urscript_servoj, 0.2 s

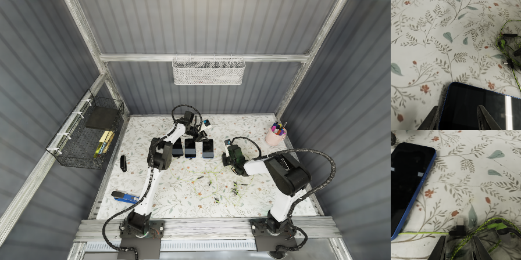R joints 26 105 40 23 10 7, 391 -138 20, 72 18 -67, 25 -97 1, 29. L joints -21 151 130 -41 46 43, 507 -20 51, 4 -78 -62, -97 -17 15, 44. Camera -117 54 894, 63 0 -77, -1 -100 -1
servoj([0.4604, 1.8397, 0.7056, 0.4007, 0.1756, 0.1270]) # right
rq_move(176) # right
servoj([-0.3586, 2.6398, 2.2753, -0.7220, 0.8047, 0.7435]) # left
rq_move(137) # left

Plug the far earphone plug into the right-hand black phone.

servoj([0.4645, 1.8558, 0.7267, 0.4228, 0.1886, 0.1430]) # right
